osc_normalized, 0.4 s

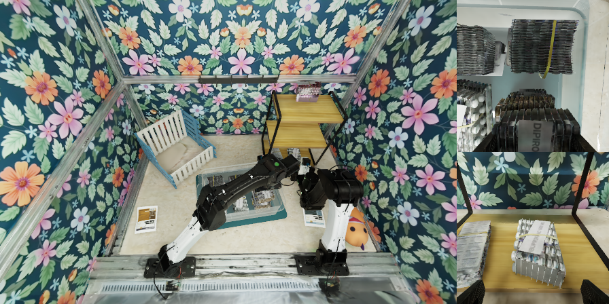R 463 -309 56, 99 -4 -16, -4 -100 1, 88. L 291 -88 147, 33 2 -94, 16 -99 3, 63. Camera -120 73 885, 63 -1 -77, -1 -100 0

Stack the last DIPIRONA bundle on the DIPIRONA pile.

[-0.001, 0.001, 0.002, -0.005, 0.002, -0.002, -0.95, 0.003, -0.006, 0.002, -0.008, -0.004, 0.001, -0.11]
